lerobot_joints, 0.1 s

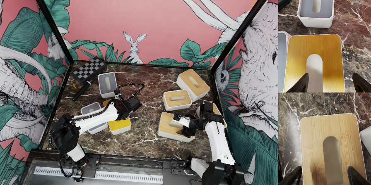R joints -8 68 48 -65 -32 -81, 205 -243 133, 16 50 -85, 96 -27 2, 75. L joints -48 96 70 -51 -35 -67, 297 110 135, 55 22 -80, 38 -92 0, 75. Camera -94 -4 988, 51 1 -86, 6 -100 3
{"right_j1.pos": -7.8, "right_j2.pos": 67.6, "right_j3.pos": 47.9, "right_j4.pos": -64.6, "right_j5.pos": -31.5, "right_j6.pos": -80.9, "right_grip.pos": 79, "left_j1.pos": -47.6, "left_j2.pos": 95.7, "left_j3.pos": 70.0, "left_j4.pos": -50.8, "left_j5.pos": -35.3, "left_j6.pos": -67.1, "left_grip.pos": 80}

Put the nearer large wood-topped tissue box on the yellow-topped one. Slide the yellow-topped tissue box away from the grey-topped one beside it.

{"right_j1.pos": -6.0, "right_j2.pos": 66.6, "right_j3.pos": 48.2, "right_j4.pos": -68.7, "right_j5.pos": -30.7, "right_j6.pos": -83.6, "right_grip.pos": 79, "left_j1.pos": -48.8, "left_j2.pos": 97.4, "left_j3.pos": 72.3, "left_j4.pos": -54.2, "left_j5.pos": -34.3, "left_j6.pos": -69.4, "left_grip.pos": 79}
